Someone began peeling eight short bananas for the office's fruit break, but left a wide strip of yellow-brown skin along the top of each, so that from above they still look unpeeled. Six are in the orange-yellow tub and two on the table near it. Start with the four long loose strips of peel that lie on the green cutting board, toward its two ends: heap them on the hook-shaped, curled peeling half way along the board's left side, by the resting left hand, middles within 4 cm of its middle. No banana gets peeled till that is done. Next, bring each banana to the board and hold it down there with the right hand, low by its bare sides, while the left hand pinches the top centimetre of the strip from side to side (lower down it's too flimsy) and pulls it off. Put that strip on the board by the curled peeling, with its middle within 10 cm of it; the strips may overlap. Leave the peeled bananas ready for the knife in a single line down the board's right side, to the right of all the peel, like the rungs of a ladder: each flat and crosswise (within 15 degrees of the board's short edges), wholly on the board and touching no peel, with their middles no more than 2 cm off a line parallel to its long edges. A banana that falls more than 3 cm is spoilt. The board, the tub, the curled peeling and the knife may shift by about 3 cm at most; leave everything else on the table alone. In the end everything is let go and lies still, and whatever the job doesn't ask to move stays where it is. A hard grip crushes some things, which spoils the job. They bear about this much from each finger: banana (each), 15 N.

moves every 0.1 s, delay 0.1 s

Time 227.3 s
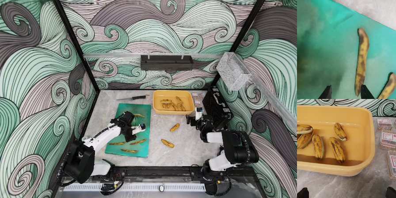C549 R589700384485538591599504514094 L479705339526596513534504406034

L505496490496507504500
L504496491496507504500
L502496493497505503500
L500495495498503502500
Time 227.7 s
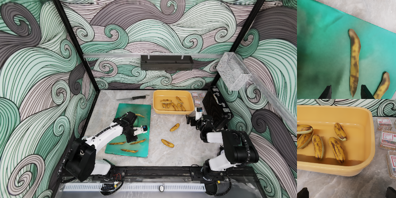C549 R589700384485538591599504514094 L481705337524597510528503404034

L499495496498502502500
L499495497
L500495497
L500495497
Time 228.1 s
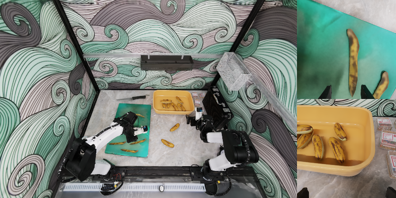C549 R589700384485538591599504514094 L481705337524597509528502404034

L500496498
L499498498
L499500498
hold
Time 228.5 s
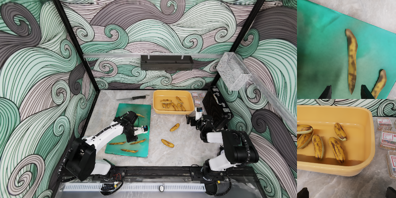C549 R589700384485538591599504514094 L481704336523597508527501404034

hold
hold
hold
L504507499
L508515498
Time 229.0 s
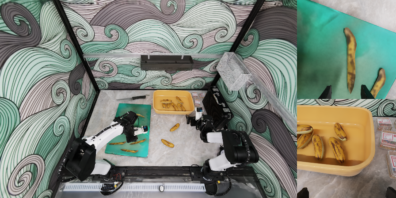C549 R589700384485538591599504514094 L481704336522597507526501404034

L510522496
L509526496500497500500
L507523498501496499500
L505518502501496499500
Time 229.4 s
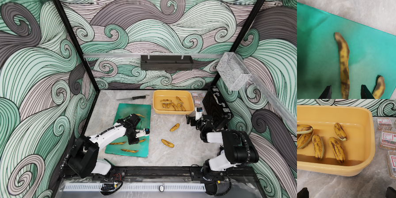C549 R589700384485538591599504514094 L484710334521598506524500403034

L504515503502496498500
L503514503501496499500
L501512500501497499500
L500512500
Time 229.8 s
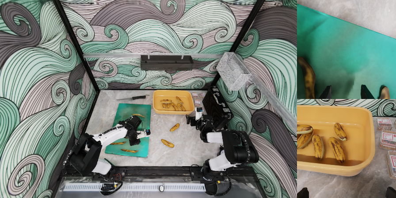C549 R589700384485538591599504514094 L485713334522597507525501403034

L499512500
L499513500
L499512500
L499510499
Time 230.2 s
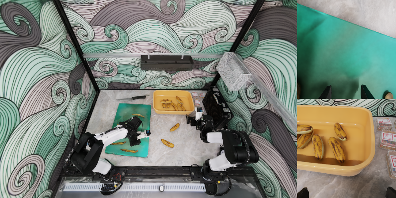C549 R589700384485538591599504514094 L485716335522597508525502403034

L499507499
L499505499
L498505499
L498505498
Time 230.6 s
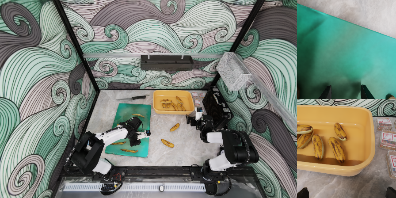C549 R589700384485538591599504514094 L485716335523597508526502403034

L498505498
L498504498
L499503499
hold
